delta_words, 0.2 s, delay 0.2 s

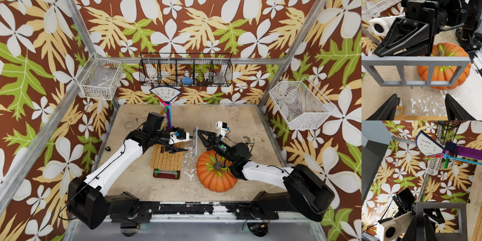R 87 575 390, -82 -28 51, -13 94 31, 9. L 25 612 358, 89 46 7, -7 28 -96, 64. Camera 881, 0 78 63, 100 0 0

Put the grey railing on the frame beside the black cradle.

R right 0 close 9 L right 3 down 3 away 5 tipaway 1 ccw 1 open 1
